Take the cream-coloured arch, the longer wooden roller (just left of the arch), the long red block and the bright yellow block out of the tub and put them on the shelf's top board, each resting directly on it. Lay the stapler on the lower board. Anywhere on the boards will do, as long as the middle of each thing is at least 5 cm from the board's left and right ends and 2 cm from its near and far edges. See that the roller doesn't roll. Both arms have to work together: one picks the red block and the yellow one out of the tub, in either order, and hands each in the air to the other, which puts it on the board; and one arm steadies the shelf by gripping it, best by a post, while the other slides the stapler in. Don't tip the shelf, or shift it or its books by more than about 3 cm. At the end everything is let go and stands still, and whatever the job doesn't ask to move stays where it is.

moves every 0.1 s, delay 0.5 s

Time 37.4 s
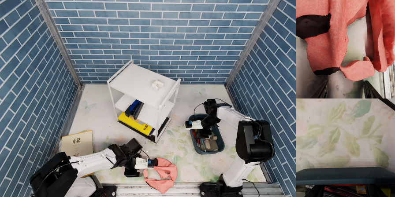C549 R575711360464593496491501600063 L495719310543590494493497400056

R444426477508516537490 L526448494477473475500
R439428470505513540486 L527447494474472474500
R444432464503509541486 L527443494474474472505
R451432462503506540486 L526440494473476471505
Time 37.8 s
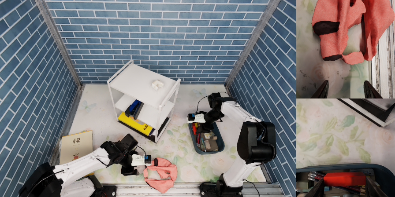C549 R574699365455589503497496600063 L495707311549587494500493400056

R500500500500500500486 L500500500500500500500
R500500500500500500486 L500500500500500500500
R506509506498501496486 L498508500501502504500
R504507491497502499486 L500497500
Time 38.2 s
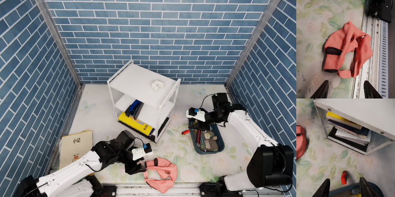C549 R557679358430569519513487598044 L502693310569572496523473406056

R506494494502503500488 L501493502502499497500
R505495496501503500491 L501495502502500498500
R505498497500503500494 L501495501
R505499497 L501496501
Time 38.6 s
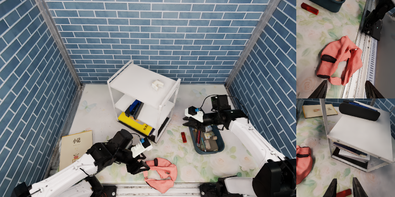C549 R550673355421557520515487598022 L504687309575566497529462412060

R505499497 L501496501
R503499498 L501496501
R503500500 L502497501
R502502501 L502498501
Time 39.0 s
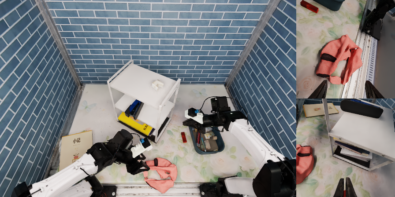C549 R550673354421557520515487598002 L504687309575566496529462412060

R502502501 L501498501
R502502500 L501498501
L501498501
L502498501
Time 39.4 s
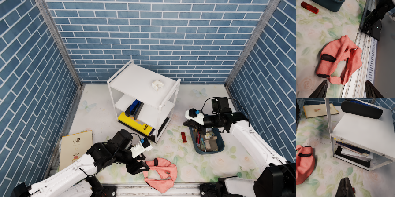C549 R550672352420557521516487598000 L504687309576565497529462412060

L501498501
L501498501
hold
hold
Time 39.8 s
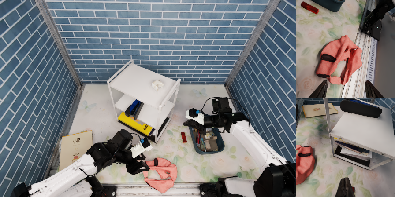C549 R551672353421557522517487598000 L504687309576565497529462412060

R510512492496499488514 L506488503493492494500
R520523484491499476514 L511477506486483489500
R527521482491498467535 L514463506481478483500
R529515484492496463526 L514456504479476480500
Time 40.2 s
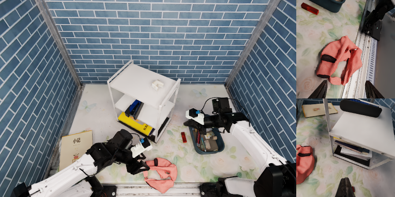C549 R551673353421557522517487598000 L504686309576565497529463412060

R528509491496494461540 L512451502477477477500
R528507496498494460531 L510449501475478475500
R524515508499494460532 L506451510475474475500
R519523517500495461518 L504454518474471475500
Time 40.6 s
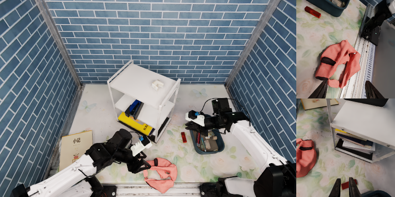C549 R554676350429567519517490598020 L506683311580560501534457416060

R507543524498494463508 L501457521474468474505
R498557528497493466500 L500458522475467472505
R491559526498493474500 L499461520475468471500
R489554525500494482500 L498461520475468469500
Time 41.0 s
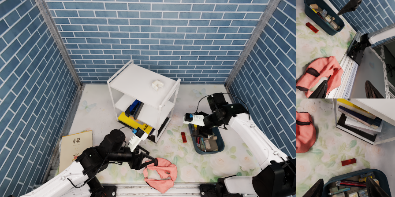C549 R561677349456589515508487599072 L509666311591540509535435433060

R495541514501497489500 L495464521474468469500
R502536502498499492500 L493466522473469468500
R503524497498500495500 L489469521473471468500
R500514500499500497500 L488470518473474469500
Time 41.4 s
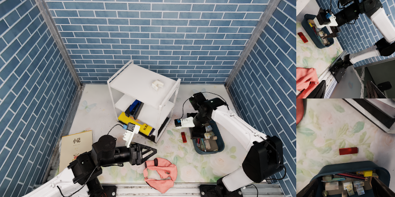C549 R562692354489599506494494600085 L510649312595517526528415456064

R498506502 L490475512475479472500
R498505502 L491477508478483475500
R498505500 L493481505483487481500
R498505500 L494484503487491485500
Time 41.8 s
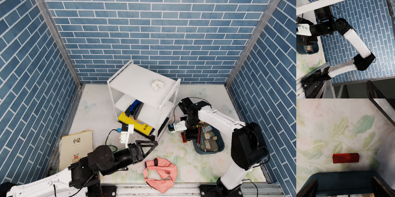C549 R561705357501600503490497599085 L512637312590499544508402481064

R498504499 L494491504491493490500
R499503499 L495496505494495494500
L497499506496496497500
L498500505497497498500
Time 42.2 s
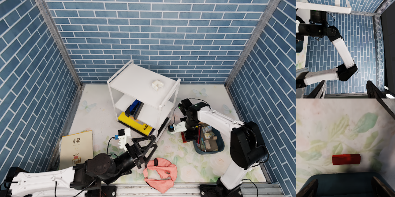C549 R562707357502600504490496599085 L511630312581489557486401501064

L498500504498497498500
L499501503498498499500
L499502503
L500502502
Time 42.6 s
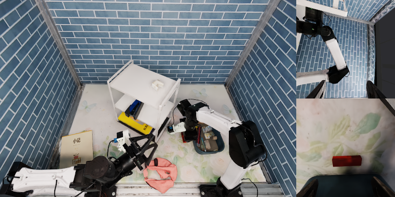C549 R561708357503600503490497599085 L510627312577486562476403507064

hold
hold
hold
hold
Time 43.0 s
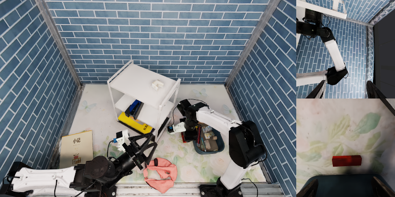C549 R561708357503600503490497599085 L510627313576485563475404508064

hold
R496509506502500502500
R492517512504501503500
R494525509502501503500
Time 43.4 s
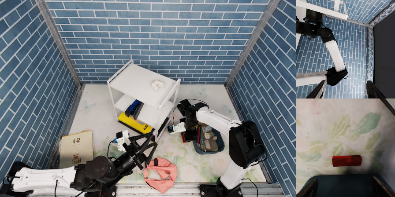C549 R561708357503600503490497599085 L510627313576486563474404509064

R497528504500502502500
R498522502
R498516502
R498513501500501502500
R500513498499501501500
R500510497
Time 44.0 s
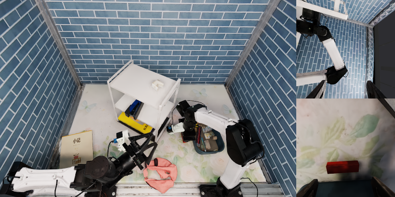C549 R560713359503600505490496599085 L510627313576486563474404509064

R500506497
R500503498499500501493
R500503498499500501493
R500503498499500501486
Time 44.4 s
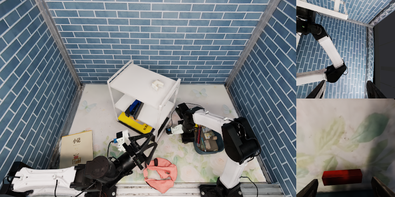C549 R560718359503600505491496600085 L510627313576486563474404509064

R500502498499500501486
R500502498499500501486
R500501499499500501486
R500501499499500501486
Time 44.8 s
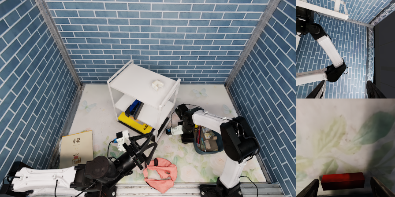C549 R560720359503600504491496600080 L510627313576486563475404509064

R500501499500500501486
R499501499500500501493
R499501499499500501493
R499501499499500501493
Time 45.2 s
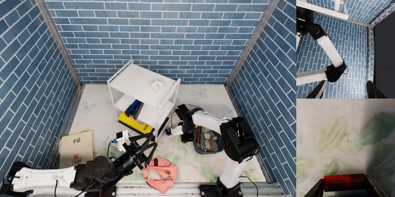C549 R560720358502600504491497600064 L510627313576486563475404509064

R501501495498500500490
R503501490496500499490
R504493488494500498490
R505486487493500497490
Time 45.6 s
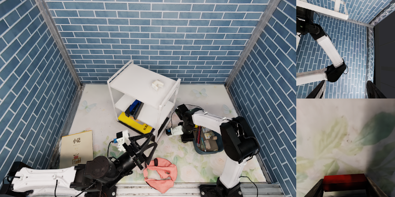C549 R560720358502600504491497600063 L510627313576486563475404509064

R501472486493499499490
R497460490494499501490
R494444492498499509490
R493433490501500516490
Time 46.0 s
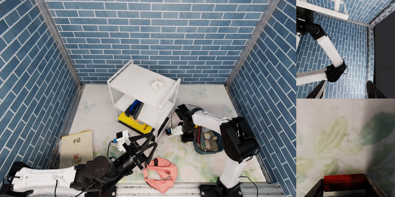C549 R560720358502600504491497600063 L510627313576486563475404509064

R505427469501504524490
R517426453500508528490
R520430444502514530490
R514434443503518531490
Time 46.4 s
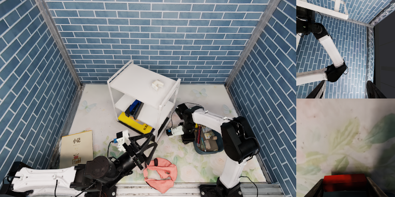C549 R560716355501600495491505600063 L510627313576486563475404509064

R496431458508520532490
R483426472512522532490
R470424482514520532490
R464424487514519532490
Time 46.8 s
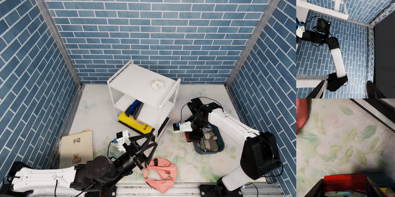C549 R562696347477597500498499600063 L510627313576486563475404509064

R458427492511516532490
R457427497509515532490
R458422497507514534490
R460414496508514537490
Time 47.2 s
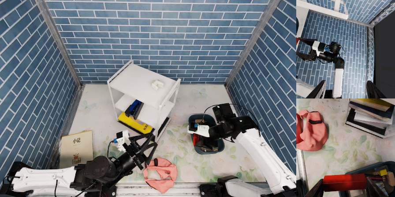C549 R562675334450584519520490598063 L510627313576486563475404509064

R465414489508511536490
R469415483508508535490
R469426489507506528490
R467435497506504522490
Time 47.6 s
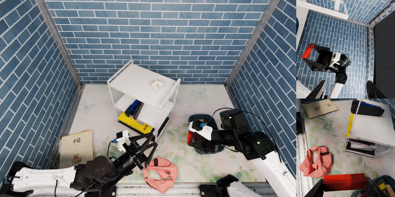C549 R549656328430563532532488594063 L510627313576486563475404509064

R469448510505506515490
R471461517504506510490
R485467515504507508490
R497465510506506509490
